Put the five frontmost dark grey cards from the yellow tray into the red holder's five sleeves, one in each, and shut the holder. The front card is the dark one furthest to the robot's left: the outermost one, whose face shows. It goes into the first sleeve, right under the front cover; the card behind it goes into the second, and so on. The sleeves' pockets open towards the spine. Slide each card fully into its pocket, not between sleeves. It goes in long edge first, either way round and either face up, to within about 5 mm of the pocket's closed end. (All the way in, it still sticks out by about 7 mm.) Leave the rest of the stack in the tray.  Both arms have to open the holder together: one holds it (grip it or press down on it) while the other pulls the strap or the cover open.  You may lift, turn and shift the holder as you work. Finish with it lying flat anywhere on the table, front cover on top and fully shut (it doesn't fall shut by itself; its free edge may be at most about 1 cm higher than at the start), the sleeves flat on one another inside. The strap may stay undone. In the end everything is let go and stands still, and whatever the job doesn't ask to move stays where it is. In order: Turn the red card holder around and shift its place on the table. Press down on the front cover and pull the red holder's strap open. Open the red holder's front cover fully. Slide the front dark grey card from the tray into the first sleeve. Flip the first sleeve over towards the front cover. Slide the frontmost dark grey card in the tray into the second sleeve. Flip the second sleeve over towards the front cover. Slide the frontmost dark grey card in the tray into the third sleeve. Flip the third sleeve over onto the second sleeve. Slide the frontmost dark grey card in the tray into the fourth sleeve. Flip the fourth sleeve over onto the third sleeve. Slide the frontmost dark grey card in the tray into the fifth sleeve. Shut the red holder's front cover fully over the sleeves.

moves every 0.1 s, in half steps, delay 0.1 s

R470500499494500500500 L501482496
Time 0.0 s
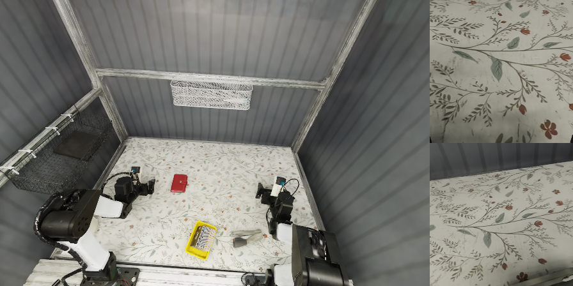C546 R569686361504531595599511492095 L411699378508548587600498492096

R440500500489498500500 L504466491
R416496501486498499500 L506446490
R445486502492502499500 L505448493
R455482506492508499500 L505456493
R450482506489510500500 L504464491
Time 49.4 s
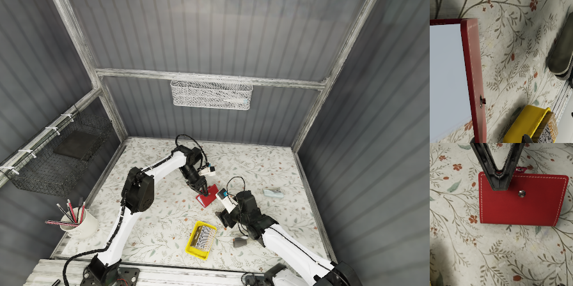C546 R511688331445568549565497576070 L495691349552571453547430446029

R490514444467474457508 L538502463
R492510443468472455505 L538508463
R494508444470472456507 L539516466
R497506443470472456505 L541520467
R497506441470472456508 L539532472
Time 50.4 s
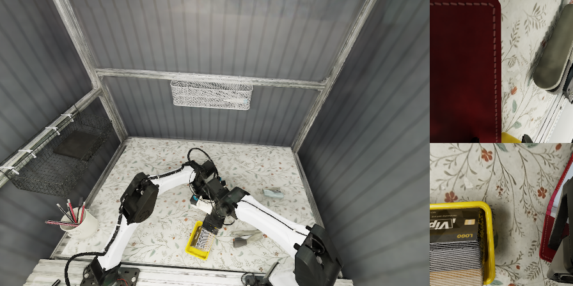C546 R500685318471595511534500594091 L507697333551571452548430447029

R492522432488496482500 L507542509
R490520444490502487500 L505538509
R492522456492504488500 L503538508
R502522468494506489500 L502534505
R502522473493506491500 L501532503
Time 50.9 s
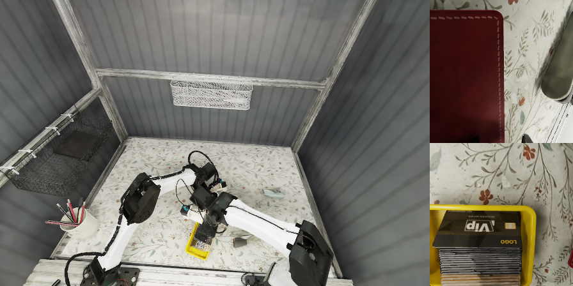C546 R494686309476597506528501596091 L509700334553571454547430446029

R503520475495504491500 L499532502
R502522473493504491500 L497532501
R503524471493502491500 L497530501
R504524474493502491500 L496530499
R504522474495502491500 L497528501
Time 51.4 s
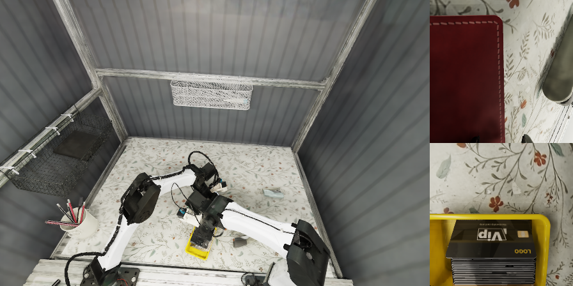C546 R492687307476597506529501596091 L509701334554571454547430446029

R504522474495502491500 L497522501
R509520478495502490500 L499518502
R513520484494502489500 L497514501
R517518485494502489500 L497510501
R517516485495502491500 L496506499
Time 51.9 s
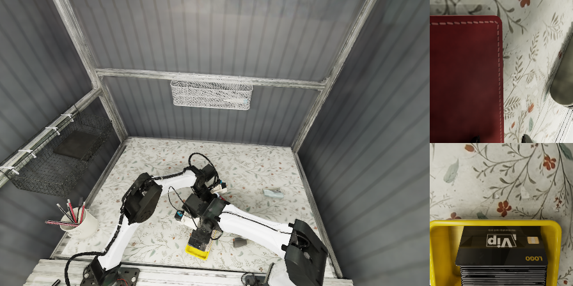C546 R490688305477597506530501595091 L509704334553571454547430446029

R516512487495502491500 L498504499
R516512487495502491500 L498504499
R516512487495500491500
R514512486495500491500
R513510490496500494500
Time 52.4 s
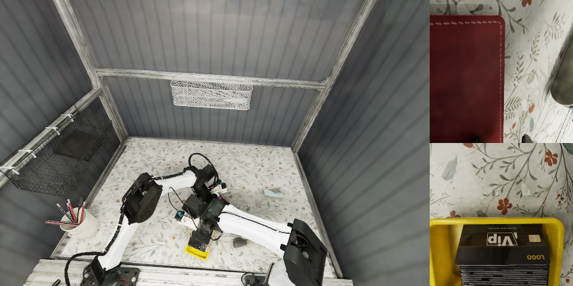C546 R491689305478597505531502595091 L509704334553571454547430446029

R507506494
R503502497
hold
hold
hold
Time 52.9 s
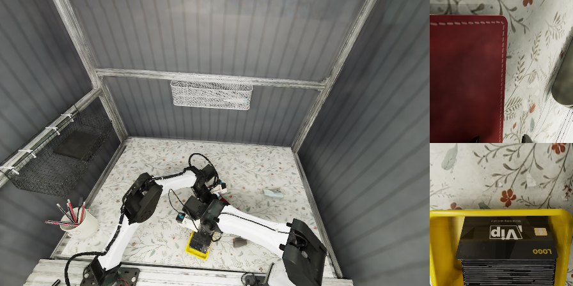C546 R492690304480598504531503595091 L509704334553571454547430447029

hold
R496506505 L498506499
R493514508500502500500 L498510499
R487522510 L499510508
R484524513502504501500 L500510515
R482522514 L505510521
R482518514 L507510526
R480516512 L506510533
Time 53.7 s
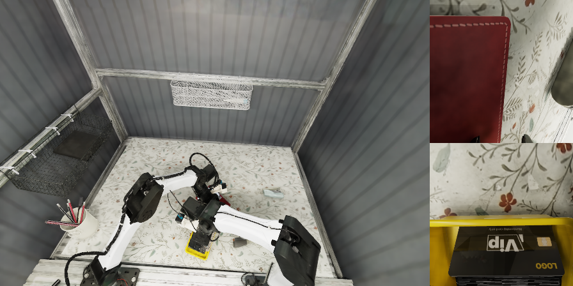C546 R491694304482598503532503595091 L509704334552571452549430448029

R480516512 L506510539507502498500
R481516510 L504490540510502495500
R481516510 L497472540512502496500
R484510509 L488456542512502496500
R486506508 L480442539509502495500
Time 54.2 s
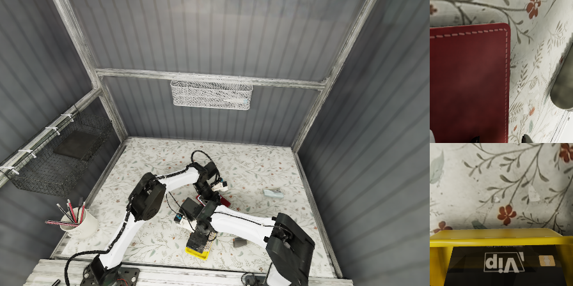C546 R489697305482598503532503595091 L510703338551571452549430449029

R491502507 L471440542507502494485
R491500505 L460446540501502496485
R494500504 L451456547501504496477
R494500504 L446464550501504496485
R494500504 L458476531
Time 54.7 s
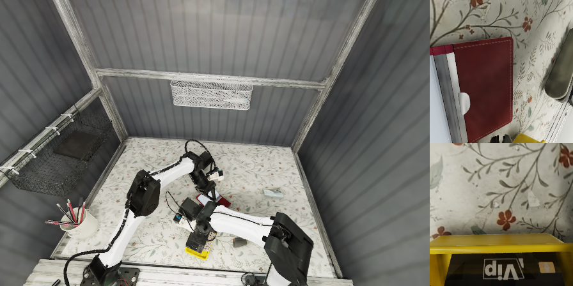C546 R488698306481598503532503595091 L504695348553572455549431447002

R497500503 L460482525499506497500
L468484522499506497500
L470484527501506496500
L474484518
L474484516
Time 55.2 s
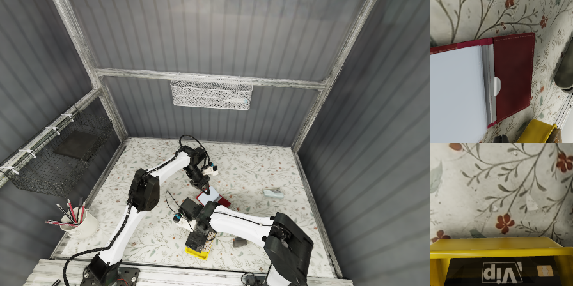C546 R487698306480598504532502595091 L497695355552572454549431447000

L480484512501504496500
L485486516502504494500
L483486515502504494500
L483486515
L484486513
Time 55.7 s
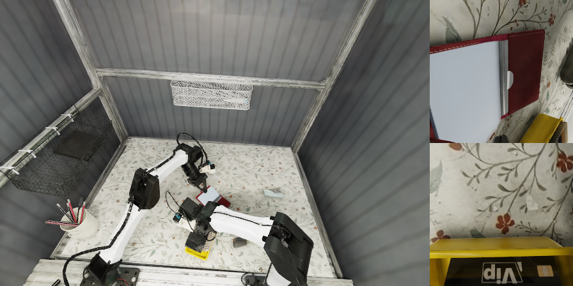C546 R487698306480598504532502595091 L494696357551572454549431447000

L484486513
L487486510
L491484505
L495482502
L497482501
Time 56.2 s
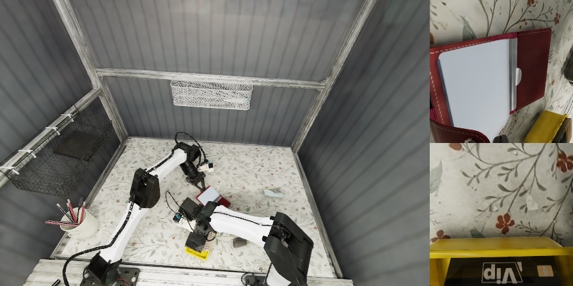C546 R487698306480598504532502595091 L492696359551572454549431447000

L497482501
L499482504
L499484504
L499486502
L500494500
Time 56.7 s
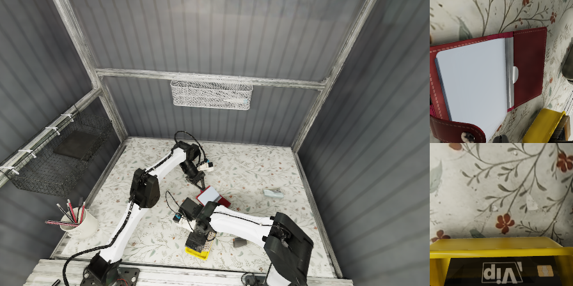C546 R487698306480598504532502595091 L491694360552572454548431445000

L501496498
L501496496
L503498499
hold
hold
hold
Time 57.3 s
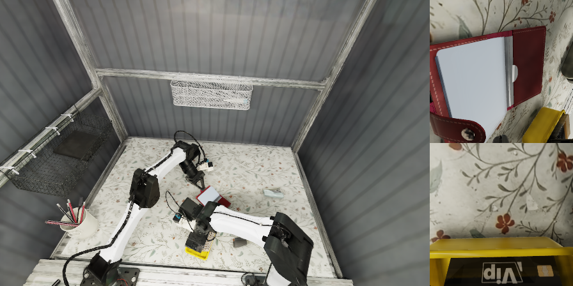C546 R487698306480598504532502595091 L491694360552572454547431445000

hold
hold
hold
R498500499
hold
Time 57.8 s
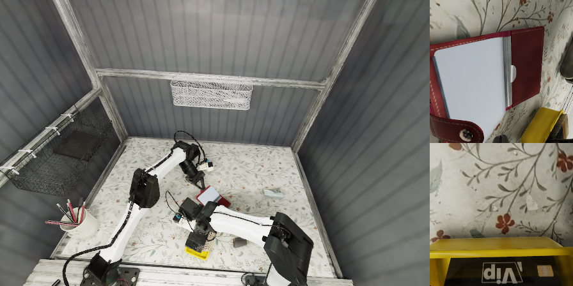C546 R487698306480598504532502595091 L491694359552571453547430446000

hold
R497498501
hold
hold
R497496501
R497496501
R497496501
R497496501
R497496501
R497496503
R497496503
R497496503
R497498501
R499498502
hold
hold
hold
hold
R500500500
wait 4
R500500500500500500495
R500500500500500500495
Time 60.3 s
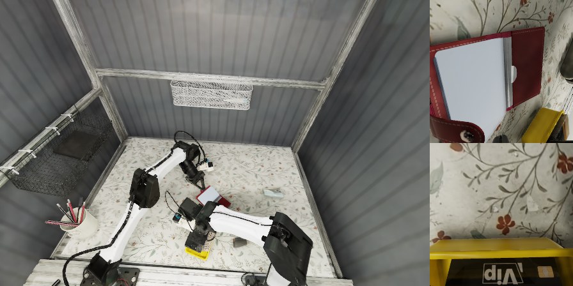C546 R487698306481598504532502595091 L491694360552572454547430446000

R500500500500500500495
R500500500500500500495
R499500502500500500495
R500500500500500500495
R499500502500500500495
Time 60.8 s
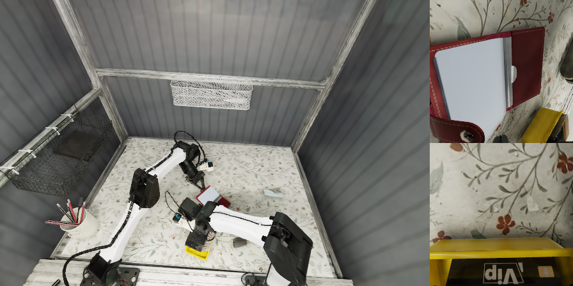C546 R487698306481598504532503595085 L491694360552572454547430446000

R499500502500500500495
R500500500500500500508
hold
hold
hold
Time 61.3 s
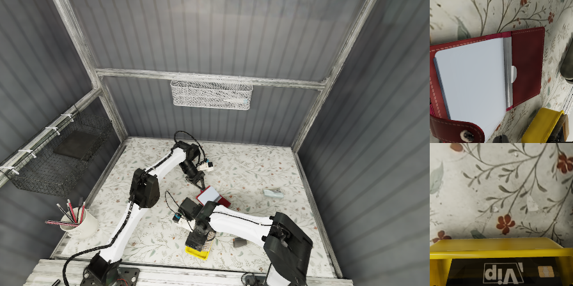C546 R487698306481598504532503595085 L491694360552572454547430446000

R505488498
R510474497
R517462496
R520452493
R517458494
R512468496
R510480497
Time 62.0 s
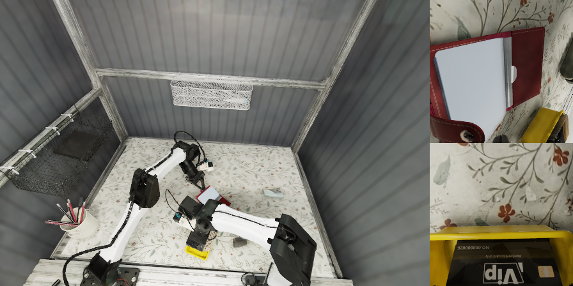C546 R489693305482598503532503595085 L491694360552572454547430446000

R507486498
R504486500
R504486501
R502486501
R502490501
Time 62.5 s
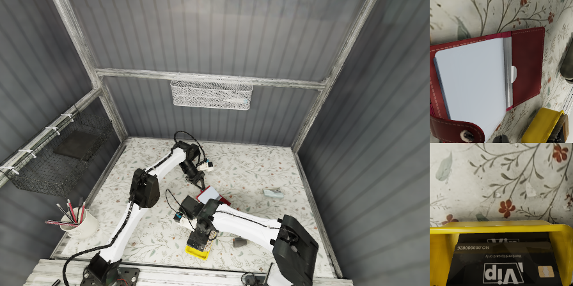C546 R489692305482598503532503595085 L491694360552572454547430446000

R502496501
hold
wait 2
R505484498 L492502493
R510468497 L485506488
R515454500 L480506486
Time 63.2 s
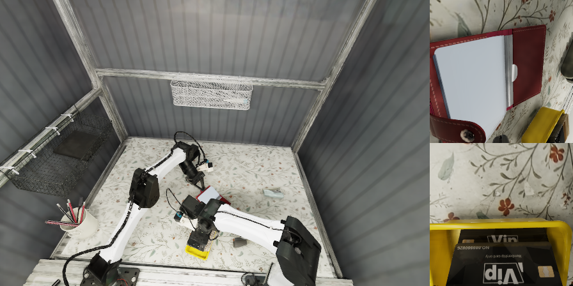C546 R490691305481598504532503595085 L491695358552571452548430447000

R516446502 L483502493506500496500
R525466523506506511500 L491508501509500495500
R533488541513512522500 L500516506509502495500
R539508558518518531500 L505522509508502497500
R533518564522518537500 L506526507506502496500
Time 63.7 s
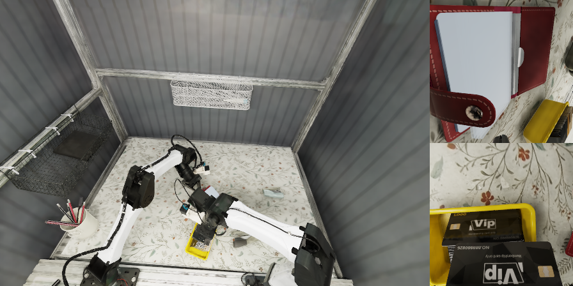C546 R496683309475596510538500593085 L487697356552571453549430448000

R516518573524516542500 L505522504
R507514580527514547500 L504514501
R505508586530514548500 L505506504
R502502587531512551500 L504504501
R500498586535512553500 L504504501
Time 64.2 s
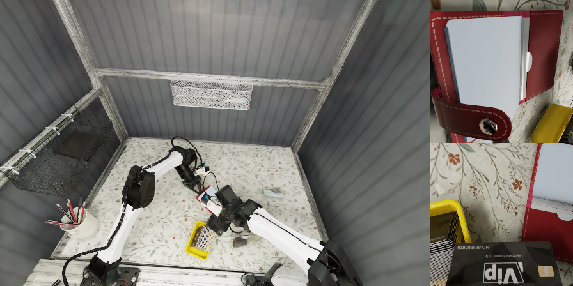C546 R506690322460588528553497585085 L488699356553571454548430447000

R500492588537510553500 L502504501
R497492585538510551500 L503504499
R492490581540510552500
R481486559533504541500
R478498545527502534500
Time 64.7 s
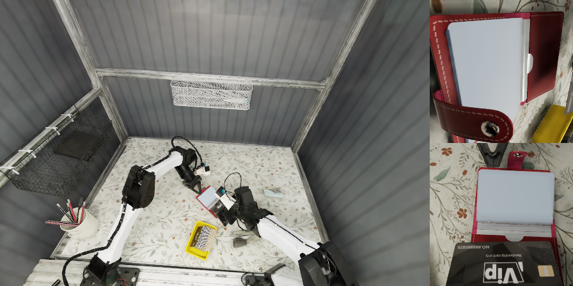C546 R512695336447570547565498576085 L488700357553571454548430447000

R475498537524502531500
R479506531519502529500
R482508523516502526500
R481500521516502524500
R479498515515502521500
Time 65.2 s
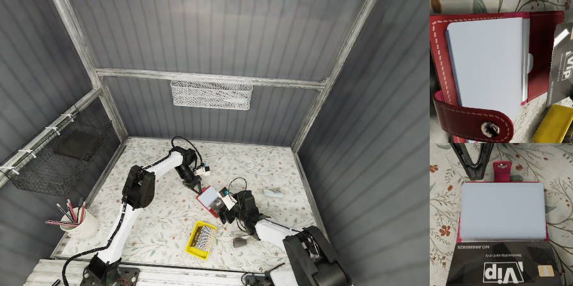C546 R511699341441560554567499574085 L488700357553571454547430446000

R480498512514502518500
R483500510512502518500
R486502509511502515500
R484502507509502514500
R485496505508500512500
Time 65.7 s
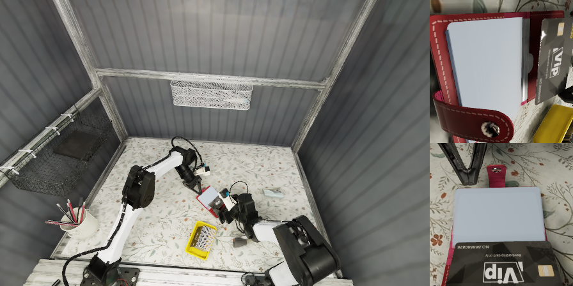C546 R510702343439554558569500572085 L488700357553571454547430446000

R488492504508500512500
R488492502507498509500
R488496497505498509500
R489498496503498508500
R491500494502498507500
